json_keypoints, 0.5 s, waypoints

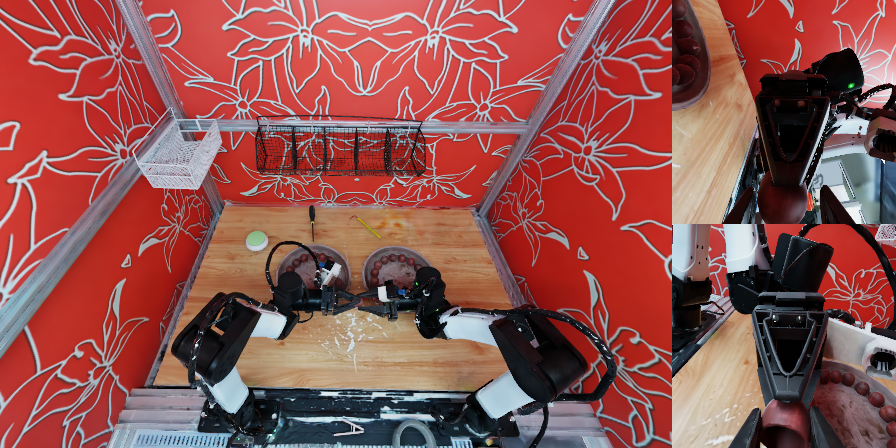R 242 -11 164, -2 100 -8, 97 4 24, 29. L 243 8 164, -2 -100 -1, -24 0 97, 43. Camera -92 60 861, 66 0 -75, 1 -100 1
{"right": {"points": [244.9, -130.7, 174.3, 218.7, -12.1, 158.3, 266.1, -10.1, 170.2]}, "left": {"points": [244.8, 128.2, 165.4, 235.0, 8.1, 194.6, 250.3, 8.4, 133.9]}}

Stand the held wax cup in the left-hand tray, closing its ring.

{"right": {"points": [244.5, -130.6, 174.9, 221.6, -11.9, 159.6, 263.5, -10.3, 170.3]}, "left": {"points": [245.9, 127.5, 162.5, 237.5, 7.1, 189.8, 251.7, 7.9, 131.5]}}
